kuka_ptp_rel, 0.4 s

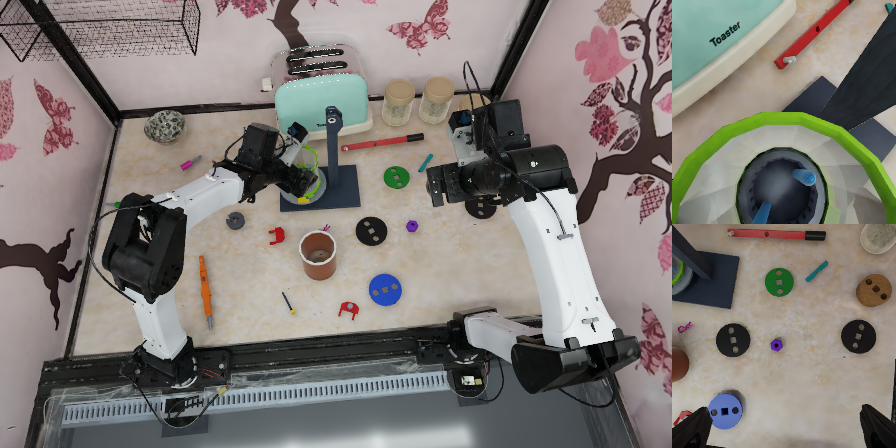R joints 7 67 82 -75 -1 -3, 256 -279 287, 50 7 -87, 15 -99 0, 96. L joints -27 112 76 -9 12 10, 439 25 108, 51 -51 -69, -70 -72 1, 89. Camera -133 -28 915, 45 -3 -89, -8 -100 -1

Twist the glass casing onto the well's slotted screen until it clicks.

L: PTP_REL {A1 0.91, A2 0.73, A3 0.19, A4 -0.27, A5 3.32, A6 3.47}
L: GRIP(48.9)
